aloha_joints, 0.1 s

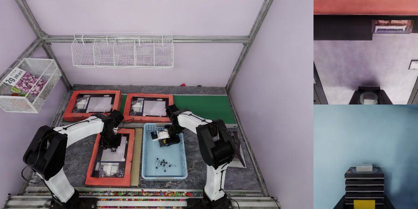R joints 22 111 72 -48 -19 -81, 312 -120 23, -7 31 -95, 98 22 0, 36. L joints -27 101 65 -53 -1 -27, 273 165 36, -1 0 -100, -1 -100 0, 24. Camera -108 -61 873, 63 0 -78, 0 -100 1
[-0.473, 1.771, 1.130, -0.925, -0.024, -0.470, 0.25, 0.383, 1.943, 1.263, -0.846, -0.339, -1.406, 0.38]

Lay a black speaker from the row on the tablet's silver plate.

[-0.474, 1.770, 1.129, -0.928, -0.025, -0.472, 0.14, 0.383, 1.943, 1.263, -0.846, -0.339, -1.406, 0.27]
